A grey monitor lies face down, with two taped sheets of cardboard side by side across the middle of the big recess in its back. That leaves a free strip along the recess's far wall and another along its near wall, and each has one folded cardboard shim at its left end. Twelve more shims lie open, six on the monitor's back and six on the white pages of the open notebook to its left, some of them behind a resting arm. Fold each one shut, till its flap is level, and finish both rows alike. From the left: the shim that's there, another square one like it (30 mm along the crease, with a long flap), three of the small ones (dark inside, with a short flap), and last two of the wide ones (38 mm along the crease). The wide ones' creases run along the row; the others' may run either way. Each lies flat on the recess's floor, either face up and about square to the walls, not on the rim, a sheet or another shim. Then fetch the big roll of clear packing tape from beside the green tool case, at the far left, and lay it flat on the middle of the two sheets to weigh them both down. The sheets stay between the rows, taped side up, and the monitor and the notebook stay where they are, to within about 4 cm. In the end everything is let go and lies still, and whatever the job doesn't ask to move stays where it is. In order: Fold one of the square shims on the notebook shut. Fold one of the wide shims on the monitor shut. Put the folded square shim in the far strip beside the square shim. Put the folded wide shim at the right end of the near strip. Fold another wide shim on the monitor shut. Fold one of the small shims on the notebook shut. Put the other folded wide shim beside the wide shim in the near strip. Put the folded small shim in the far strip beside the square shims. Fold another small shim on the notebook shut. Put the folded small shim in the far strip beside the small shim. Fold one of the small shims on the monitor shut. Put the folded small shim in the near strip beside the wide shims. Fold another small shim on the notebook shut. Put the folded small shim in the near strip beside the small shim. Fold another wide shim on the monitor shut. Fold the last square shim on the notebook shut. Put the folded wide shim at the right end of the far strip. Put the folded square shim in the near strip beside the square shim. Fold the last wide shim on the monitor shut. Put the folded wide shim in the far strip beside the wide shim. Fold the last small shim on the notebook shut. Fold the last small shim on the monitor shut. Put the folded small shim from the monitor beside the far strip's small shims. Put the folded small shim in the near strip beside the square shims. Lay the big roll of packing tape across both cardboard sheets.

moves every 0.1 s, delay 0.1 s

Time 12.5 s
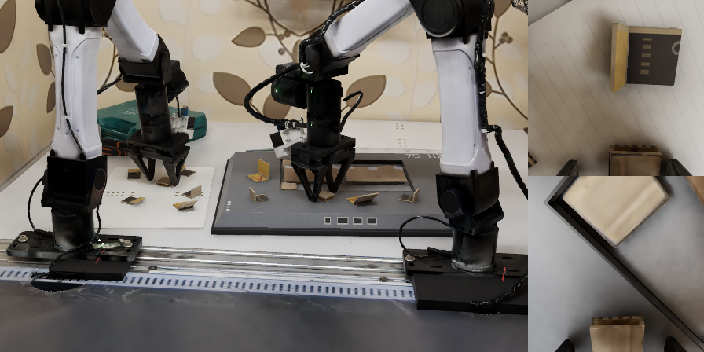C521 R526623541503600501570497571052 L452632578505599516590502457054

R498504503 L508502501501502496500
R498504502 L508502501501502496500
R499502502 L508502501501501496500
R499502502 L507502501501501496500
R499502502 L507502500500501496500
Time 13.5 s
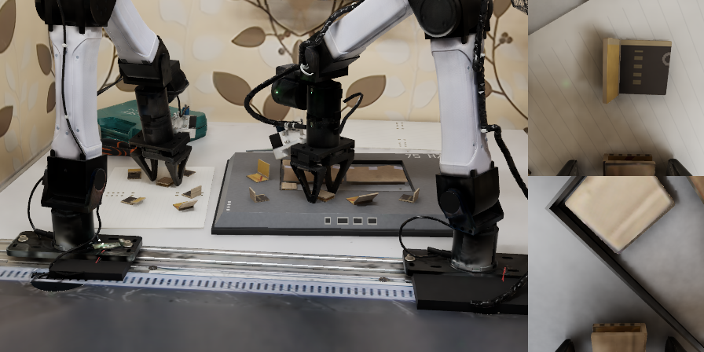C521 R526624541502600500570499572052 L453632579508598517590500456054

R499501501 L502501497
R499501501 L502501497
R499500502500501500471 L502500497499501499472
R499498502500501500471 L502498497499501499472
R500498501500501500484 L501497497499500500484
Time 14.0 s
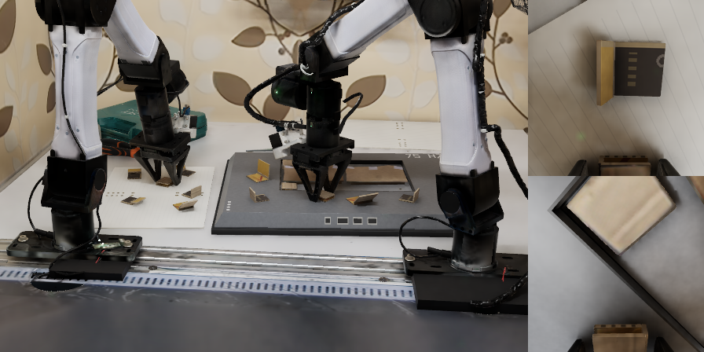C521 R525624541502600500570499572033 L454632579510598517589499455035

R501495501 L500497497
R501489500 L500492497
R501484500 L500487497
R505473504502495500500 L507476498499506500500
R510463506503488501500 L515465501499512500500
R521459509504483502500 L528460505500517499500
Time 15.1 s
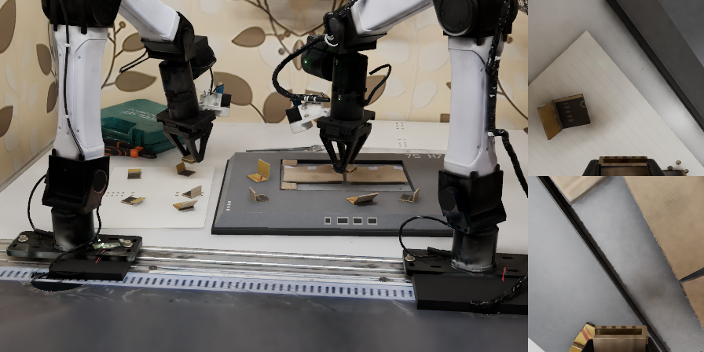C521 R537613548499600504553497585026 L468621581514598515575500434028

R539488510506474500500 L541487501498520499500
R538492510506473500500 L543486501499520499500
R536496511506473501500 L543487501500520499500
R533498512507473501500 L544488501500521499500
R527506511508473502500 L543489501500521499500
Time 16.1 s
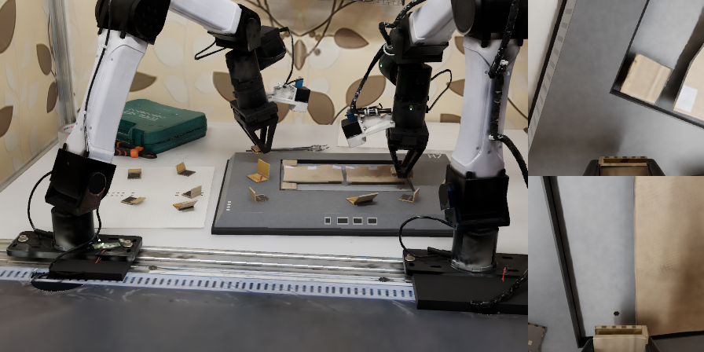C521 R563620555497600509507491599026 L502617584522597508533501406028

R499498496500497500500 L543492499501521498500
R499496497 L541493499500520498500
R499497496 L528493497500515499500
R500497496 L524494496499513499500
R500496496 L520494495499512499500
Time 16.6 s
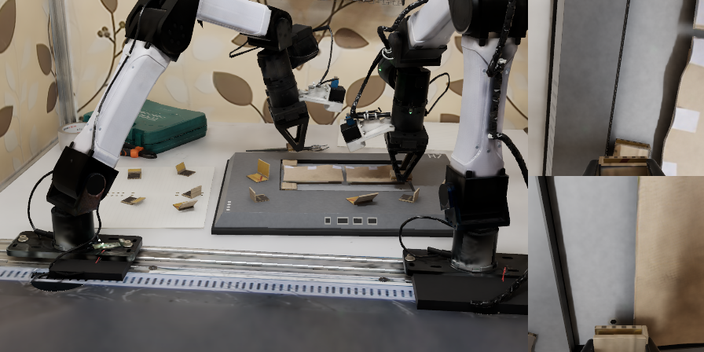C521 R563621556497600508505492600026 L518617586526596506511503401028

R499496496 L522494497500511499500
R499496497 L520495495500511499500
R499496497 L515495494499508499500
R500497498 L508497494498506500500
L503500494497503501500
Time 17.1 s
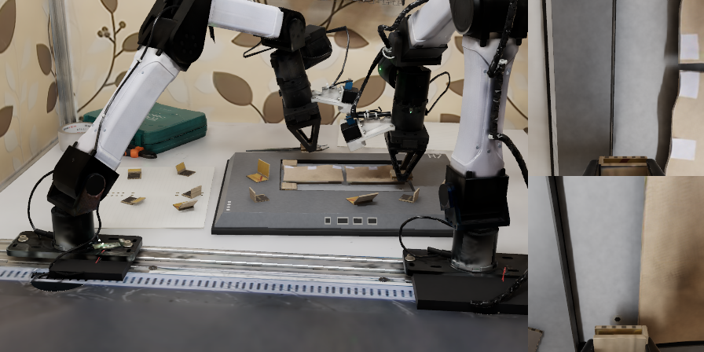C521 R563620555497600508504492600026 L524618586527596505500505400028

L501502494497502502500
L501503494497502502500
L501503495497502502500
L501500495498502501500
L502497496
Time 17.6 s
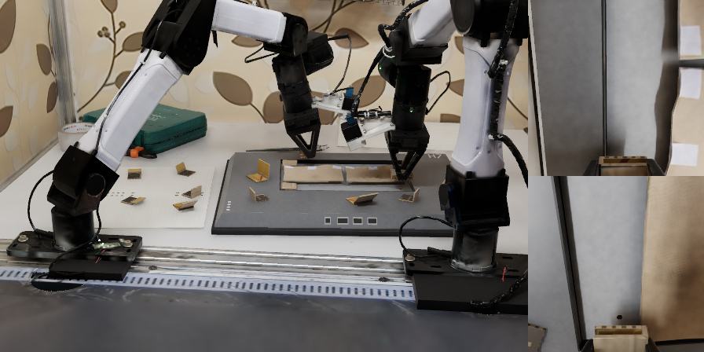C521 R563620555497600508504492600026 L523621586524597502498502400028

L502495496
L502495496
L502495496
L502495496
L502495496
L503495497
L503496498
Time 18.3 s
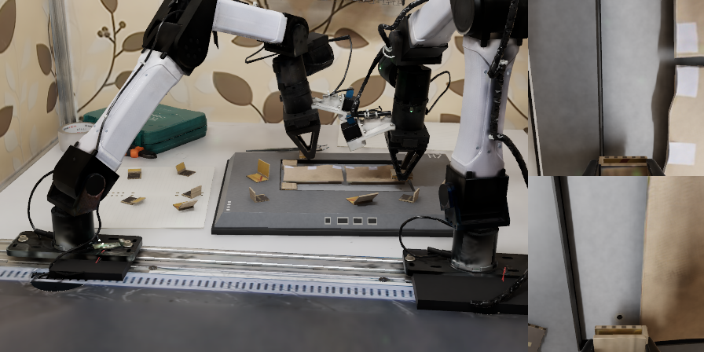C521 R563620555497600508504492600026 L523621585524597501497502400028

L501498499
hold
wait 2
R500506498497500500500 L500506499498500501500
R500510495495499499500 L501510498
R501511495494499499500 L501511498
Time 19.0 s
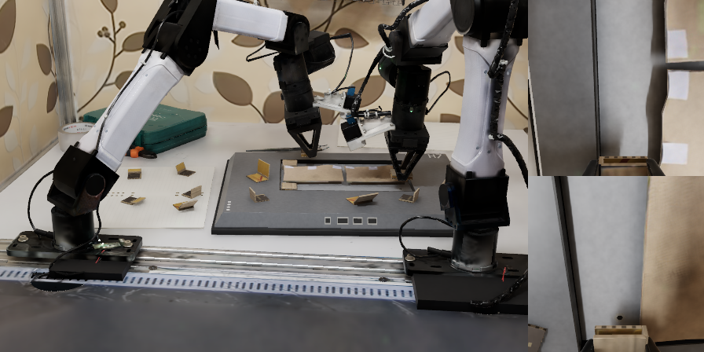C521 R563620555497600508504492600026 L524620584524597500497501400028

R501514494493499498500 L500512498497500501500
R501514494493499498500 L500512498
R501512495494500499500 L500513498
R501512495494500498500 L499513499498500502500
R502513496494500498500 L499513500
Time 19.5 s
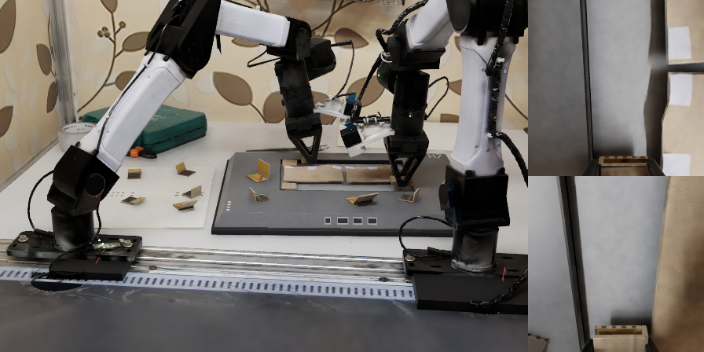C521 R563623554497600504503496600026 L524623584523597497497498400028

R502512496495500498500 L499512500
R503509497496500497500 L497508500499500502500
R505507498497500496500 L496504501500500502500
R505506498497500496500 L496503501
R505506498497500496500 L497503501
R505506498498500497500 L497503501
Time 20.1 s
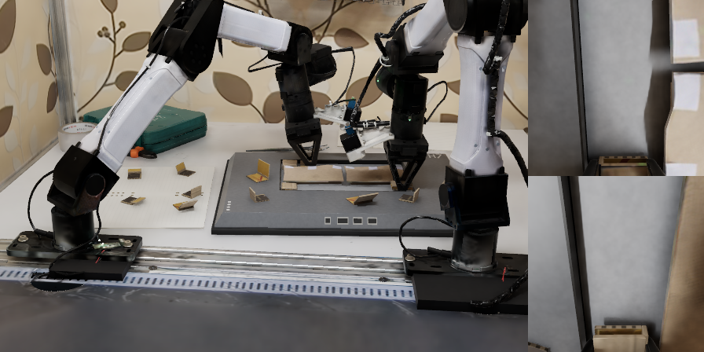C521 R563625553498600501503499600026 L524625583522598496496497400028

R505505499498500497500 L497503501
R505505499498500497500 L497503502
R504505499498500497500 L497503501
R503503499 L498503501
R503501500 L498502501
L498502501
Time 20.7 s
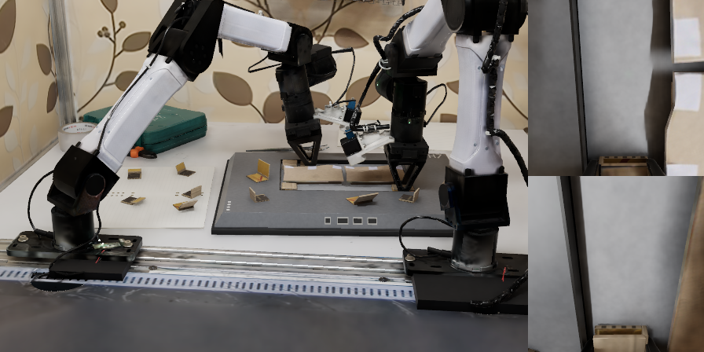C521 R563626553499600499503501600026 L524626583521598496496497400028

hold
hold
hold
R501499500500500499504 L500500500500500501504
hold
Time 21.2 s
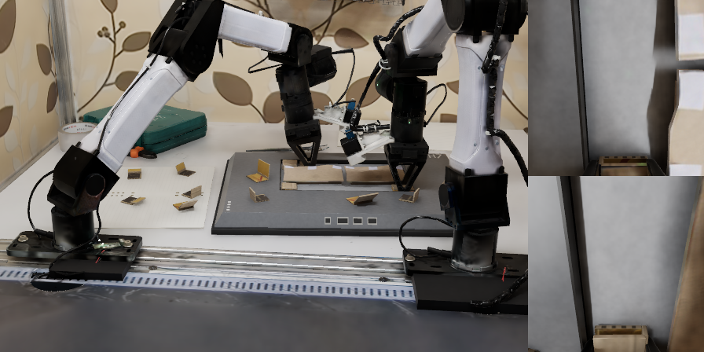C521 R564626553499600499503501600026 L523626584521598497496497400028

R501493502503500500500 L501493500501500499500
R498486504505500502500 L501487502502499498500
R496475507510500504500 L503470503505499495500
R495464510515500506500 L504452504508500492500
R490458505508496503500 L492449505507493496500
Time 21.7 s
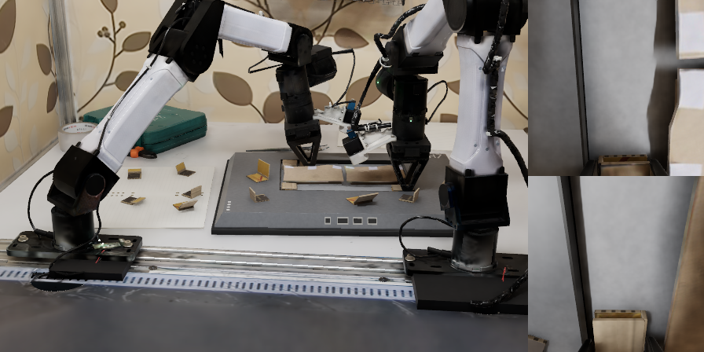C521 R565624553502600502503498600029 L523626584520598497496497400031

R486458497498491500500 L478448505505487499500
R479466486489487497531 L465460504502481504516
R475475475484486496531 L456474503500478507516
R475486463479486495516 L450484504499475508509
R475490459478487495500 L449486504500475509500
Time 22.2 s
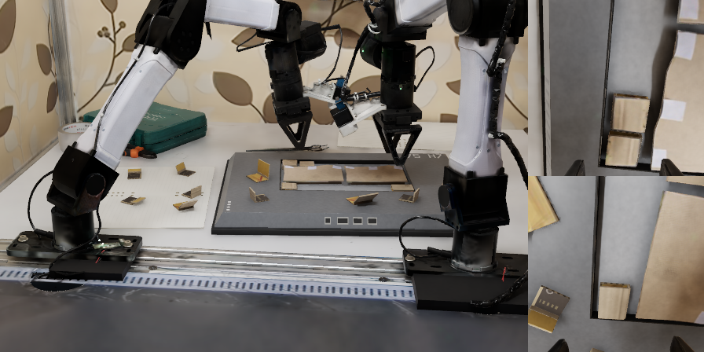C521 R558610552504600500490501599060 L515615585517599502510501401046

R475493460479487496500 L451483505501475508500
R473494461479488498500 L453481506503475507500
R473500463479489499500 L453482505504474507500
R472505465478490500500 L452484505505474507500
R480504473483494501500 L453486505505474507500
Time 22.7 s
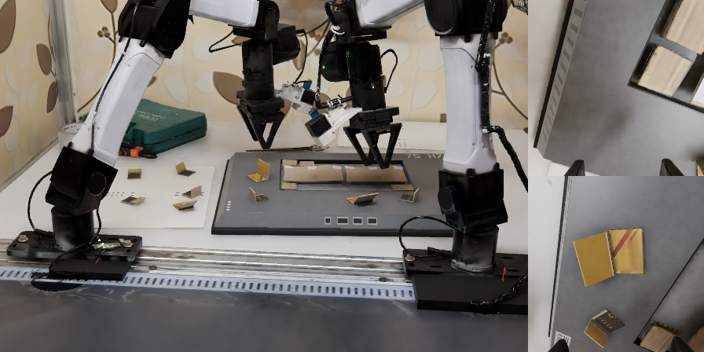C521 R548610541515596477472527592060 L498616587503600504538502407046

R487500482489497503500 L453487506506475507500
R492495490494500504500 L453488506507475508500
R493493493496501505500 L453489506508475508500
R493494494497502504500 L453491506509475508500
R494494494497502504500 L454493507510475507500
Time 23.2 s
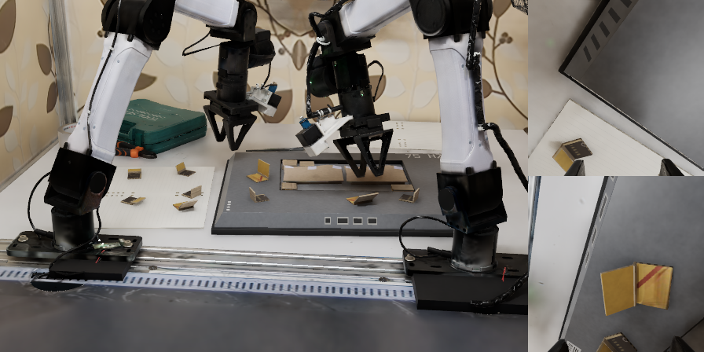C521 R546612537518593468468536588060 L481617588490599505561510422046

R495495495498501504500 L468491507510481504500
R496496497499501503500 L472492509511483504500
R498497498 L476492509511485503500
R499497500 L475493508511485503500
R500498501 L480491508510487502500
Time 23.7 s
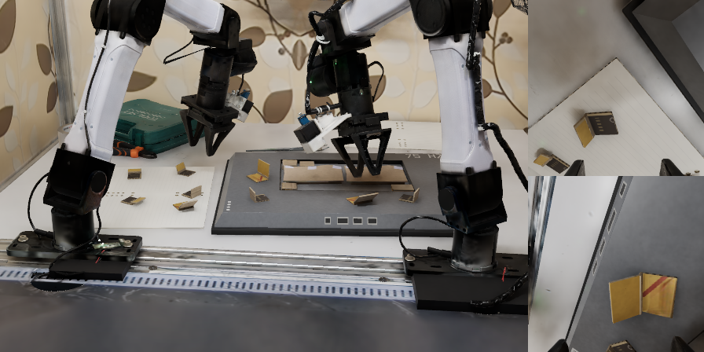C521 R544611536514593465468538587060 L469620589480598507574520436046

R500498501 L484492508510489502500
R500498501 L489494508510490502500
L489495506509491502500
L489495506508491501500
L490495506508491501500
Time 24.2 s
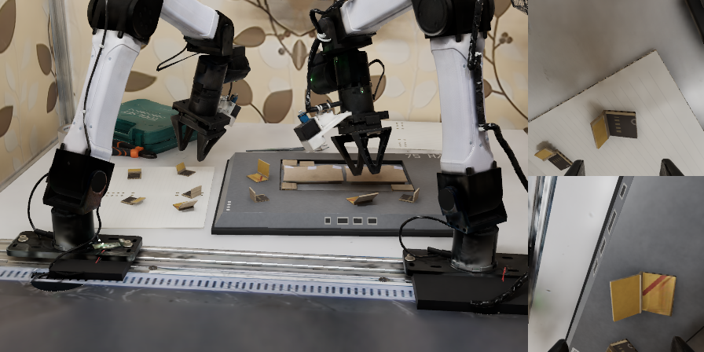C521 R544611536513593466468537587060 L464623590475597509580525445046

L489496506508491501500
L490496505508492502500
L491496505507493502500
L492493506506494501500
L494492505506495500500
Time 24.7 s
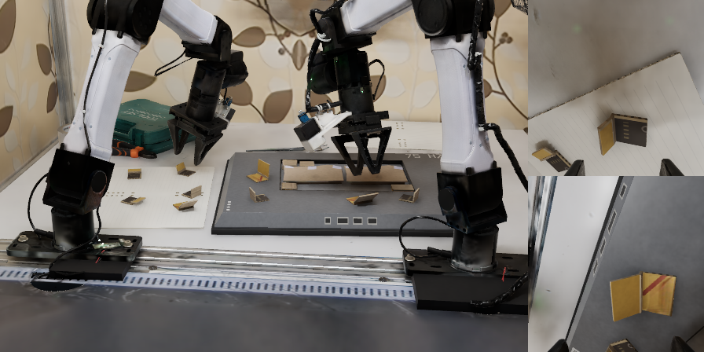C521 R544611536513593466467537587060 L462625591473596510582529451046

L494492504505496500500
L495492504505497500500
L495492503504497500500
L494492503504497501500
L495492503504497500500
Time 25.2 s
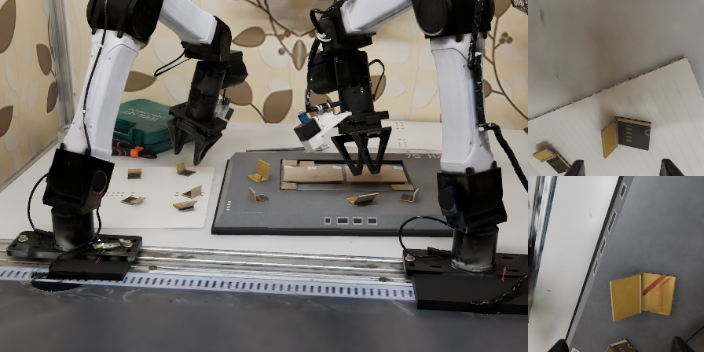C521 R544611536513593466467537587060 L462625591473596511583529453046

L497492503504498500500
L499493502
L500496502
hold
hold
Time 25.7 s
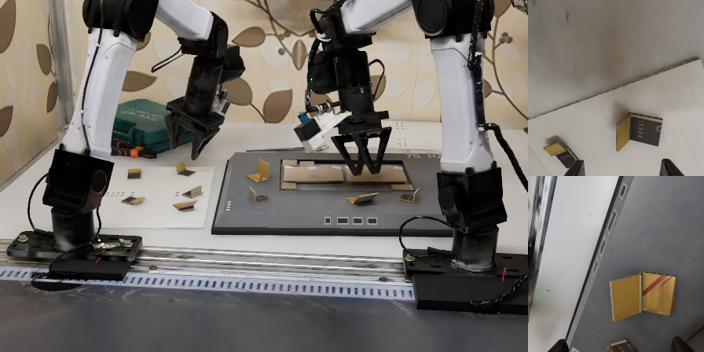C521 R544611536513593466467537587060 L461622592472595514584531456046

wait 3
R498515501504497502500 L501512500499501498500
R495530502508495504500 L501523500499502496500
R495534501509494504500 L501525500499502495500
R496530503507496503500 L502523502499502495500
R495524506505498503500 L505521504500502496500
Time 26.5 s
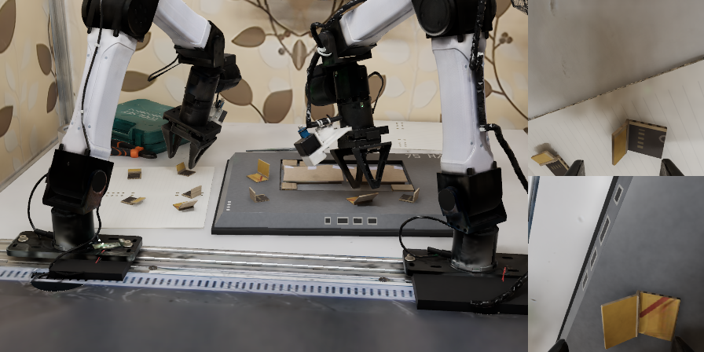C521 R544617534514595470464533587060 L459627591473595513585530456046

R498521504503499502500 L506522503499502497500
R500520500 L504526499497502498500
R502516498 L504523498496502499500
R501512498 L503519497496502499500
R502511498 L503516497496502499500
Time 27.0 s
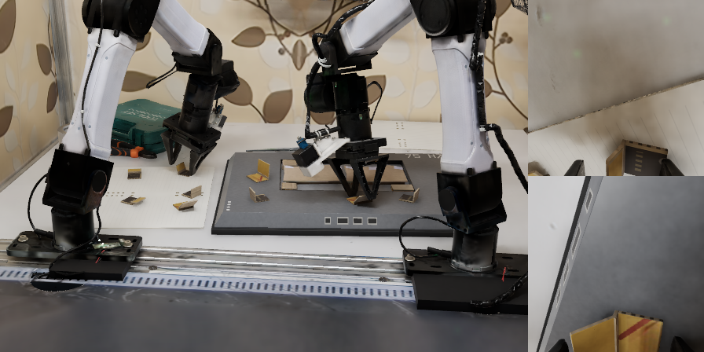C521 R543622536512596475463528589060 L459631592475596516585529456046

R501511498 L503516497496502499500
R499513503496499498500 L505517495496502501500
R497515508494499497500 L507518494497502503500
R497514507494499497472 L507516494498501505486
R498514506495499498472 L504514495499501506486
R499512502495499499484 L502514496499500507491
R502510498493500498500 L500513496499499507500
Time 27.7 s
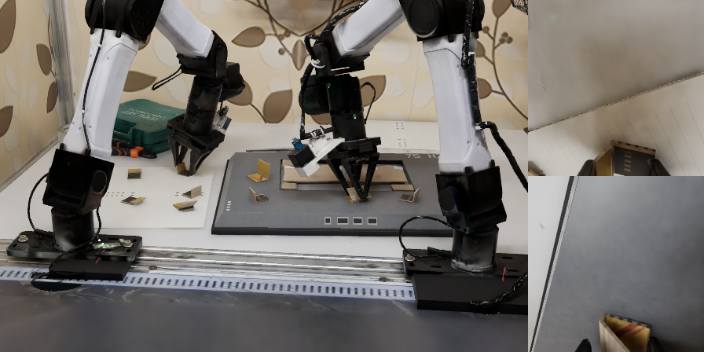C521 R541622538514595472462531587032 L461631591473595517583532455033

R501511501494500498500 L504515494498499505500
R499513504495500499500 L507517493498499504500
R499512503496500499482 L506515493497499502478
R499510503497501500482 L504513494496499501478
R501507501497501500490 L502509495496499501488
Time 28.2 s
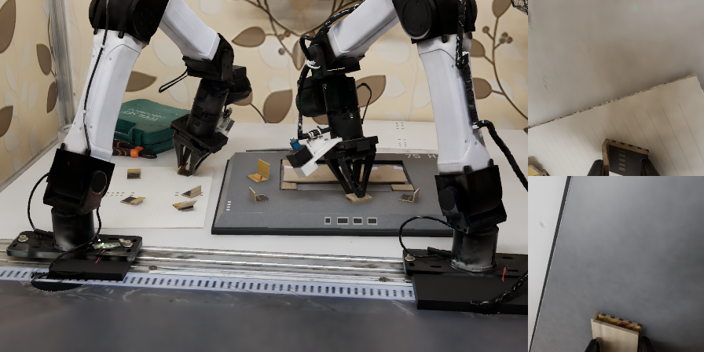C521 R541623539516594469462534586019 L462631591468593520582538456017

R502504499497501500500 L504505495496500500500
R501490500497501500511 L507491494496500499500
R500475501497501500512 L509478493496500499500
R501478501503501503507 L512477492492505494500
R503487498509501506500 L515480491489510489500
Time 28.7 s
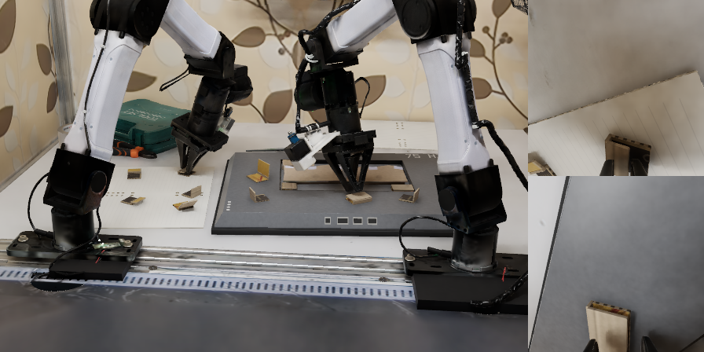C521 R540619541515594471462533586024 L462630591468593518582537456010

R507496492514501508528 L511486491486515485538
R506502492518500509528 L507488494485518482538
R503505496521501510515 L502488499486519480522
R500507499523501511500 L502488502487521478500
R497513504517502508500 L505488501489522477500
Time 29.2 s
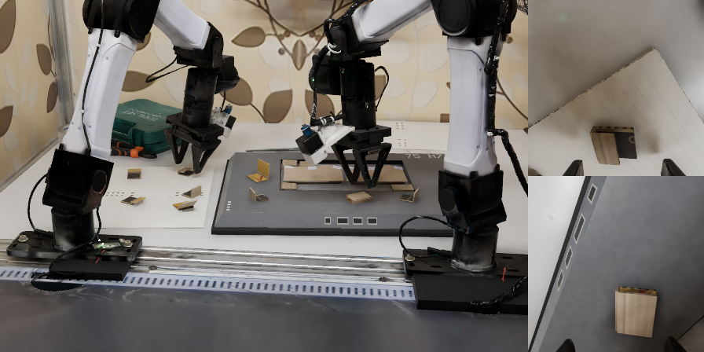C521 R543616536506599489459513590052 L462629589484599505578516440048

R495520508511502506500 L508487501490523476500
R494522510506502503500 L508488500491524476500
R496523506503502501500 L508488500492524475500
R498520503 L508491499492524474500
R499520501 L507495498492523474500
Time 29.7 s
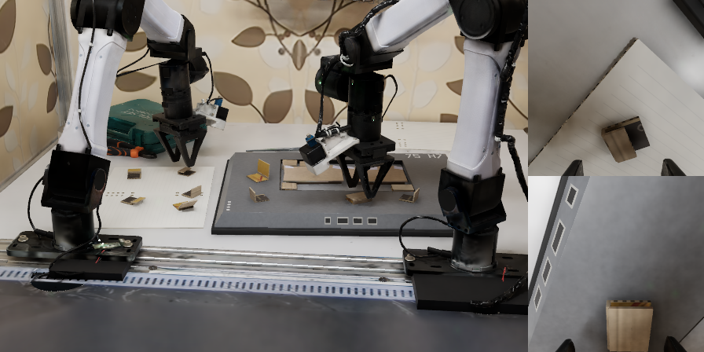C521 R543620537501600501459499591052 L460627591509599495563491423048

R500516500 L509498496497537479500
R500513499 L511499494503550483500
R500510500 L513497493508561486500
R500510499 L512496495512565486500
R501509498 L511496496513567487500
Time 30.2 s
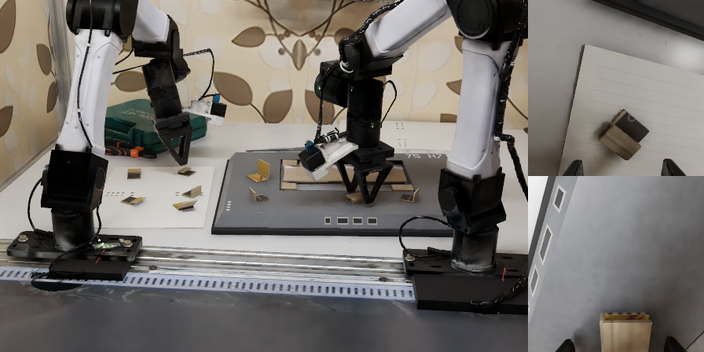C521 R542622537500600502459498591052 L459627592522597488518484403048

R501509498 L510498495513569487500
R501508498 L510503496509551490500
R500505500 L510508496505533492500
R499502500 L509511497501517494500
R499502500 L509510496499510495500
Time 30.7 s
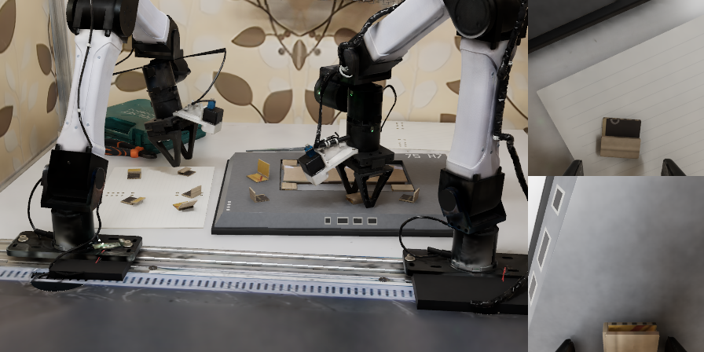C521 R543624537501600501460499591052 L459627592522597488458498409048

R500502500 L509511494498506495500
R500502500 L508511494497504496500
R499502500 L508511494496503496500
R499502500 L508511495496502496500
R500502500 L507512494496502496500
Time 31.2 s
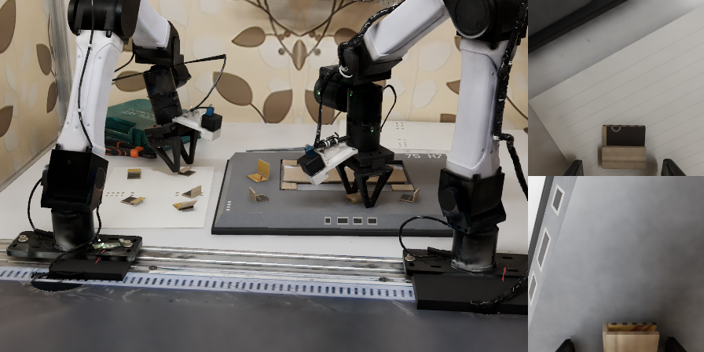C521 R543624537501600501460499591052 L459630592522597488454500411048

R500502500 L507509494496502496500
R499502500 L507507493496502496500
R499502500 L507504494496501496500
L507504493496501496500
L507503493496501496500
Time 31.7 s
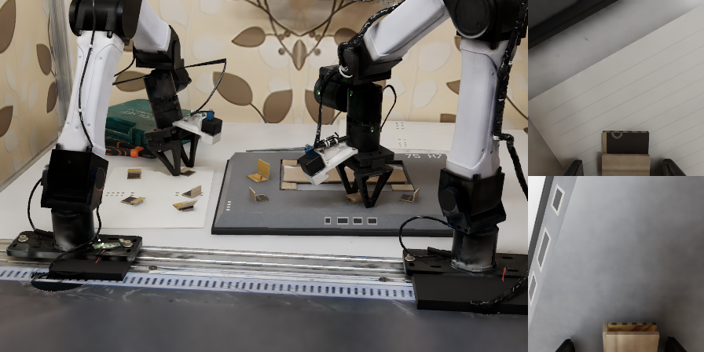C521 R543624537501600501460499592052 L459632593522597488453500412048

R499502500 L507503493496501496500
L506503493496501497500
L505503494497501497500
R499502500 L503502495497501498500
R499502500 L502503495
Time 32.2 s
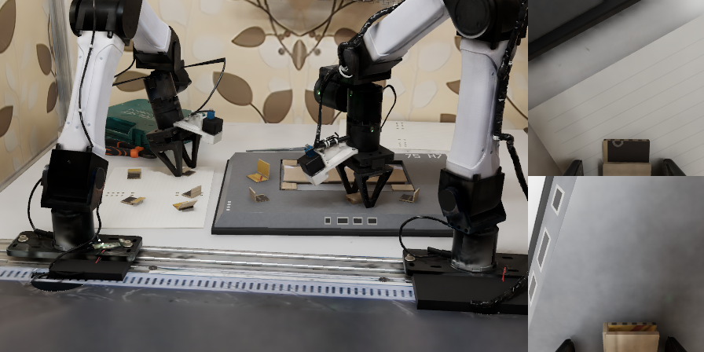C521 R543624537501600501460499592052 L460632592525596487453500412048

R499502500 L501503496
R499502500 L500503497
R499502500 L499503497
R500502500 L498502498
R499502500 L498501498499500501475
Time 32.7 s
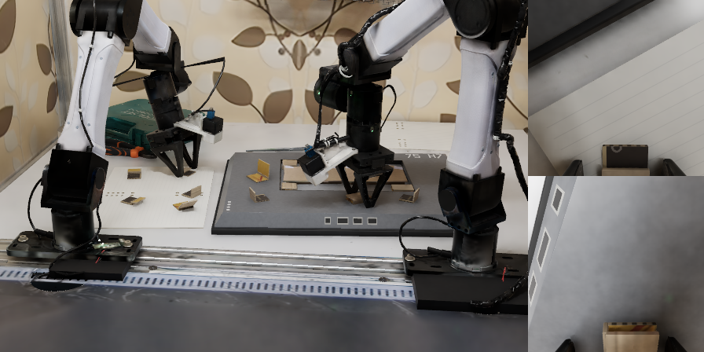C521 R543624537501600501460499592052 L461632591527595486452500412048

R499502500 L499500498499500501475
R499502500 L499499500500500501486
R499502500 L498499500
R499502500 L498492500
R499502500 L498485500
R499502500 L505474500500497502500
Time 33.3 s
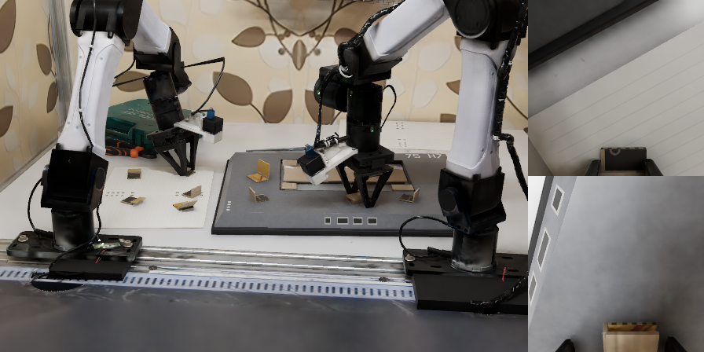C521 R543624537501600501460499592052 L461632590527595484452499412026

R499502500 L513463503502495501500
R499502500 L524460506504492500500
R499502500 L533460504505491500500
R499502500 L539461504506490499500
R499502500 L542461506507488498500
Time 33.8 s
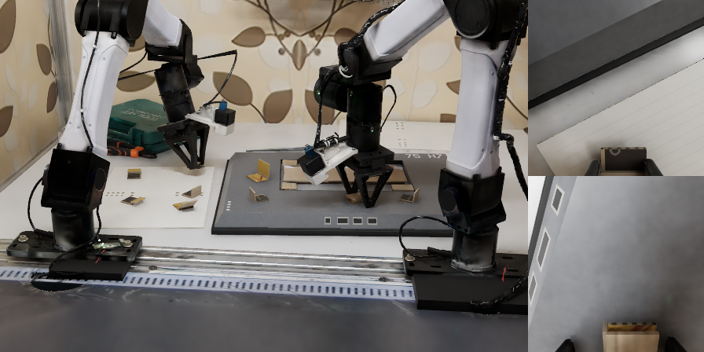C521 R543624537501600501460499592052 L468627588526595481456494411026

R499502500 L543462508507487497500
L543464509508487497500
R499502500 L544466510508487497500
R499502500 L545468511508487496500
R499502500 L546470513509486496500
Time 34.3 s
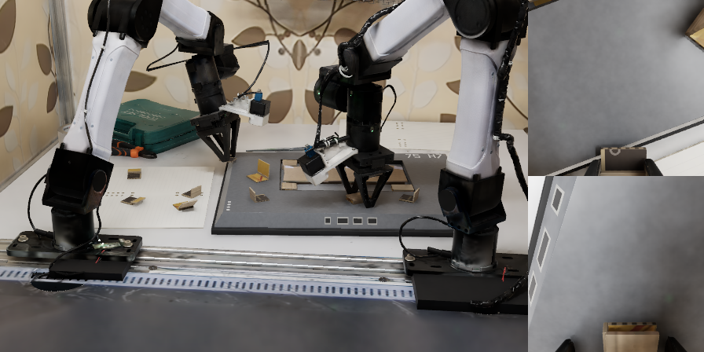C521 R543624537501600501460499592052 L484622585527595483464494407026

R499502500 L546473513508486495500
R499502500 L547477513508486495500
R499502500 L548481514507487496500
R499502500 L548484514507487496500
R499502500 L547486513506487496500
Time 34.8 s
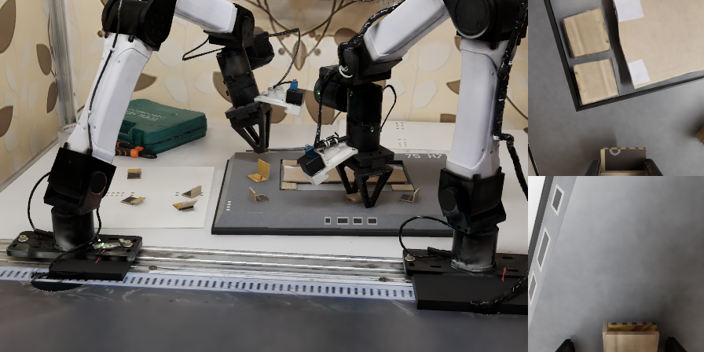C521 R543624537501600501460499592052 L501618584530595488474496403026

R499502500 L546486513507486496500
R499502500 L546485515508486496500
R500502500 L547485516508486496500
R499502500 L545485516508487496500
R499502500 L534485516508489496500
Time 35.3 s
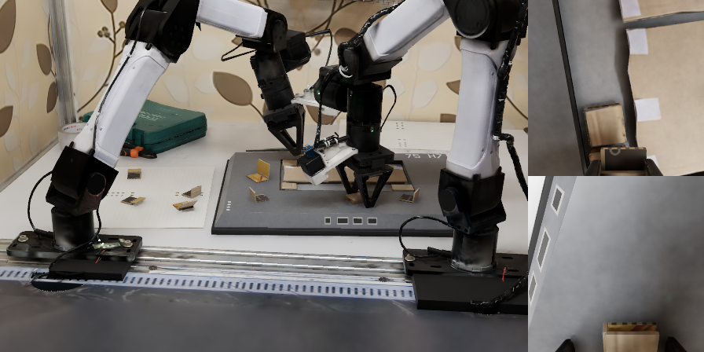C521 R543624537501600501460499592052 L519618582533594490484495401026

R499502500 L528486516508490496500
R499502500 L525487516508490496500
R499502500 L526487517509491496500
R499502500 L524487518509492496500
R499502500 L521485516509494496500
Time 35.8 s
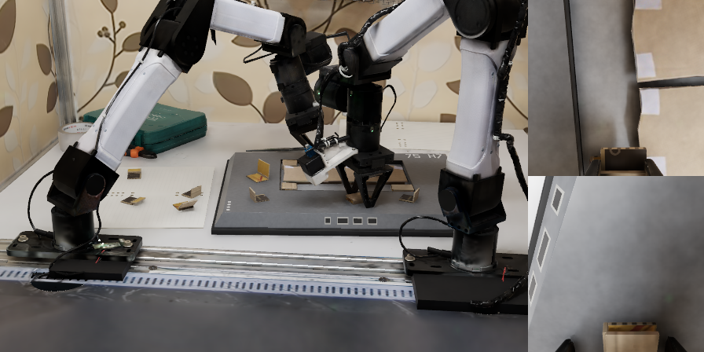C521 R543624537501600501460499592052 L527619581534594493492495400026

R499502500 L515487516508495497500
R499502500 L509489516508495498500
R499502500 L506491516507496498500
R499502500 L504493514507496499500
R499502500 L504494514507497499500
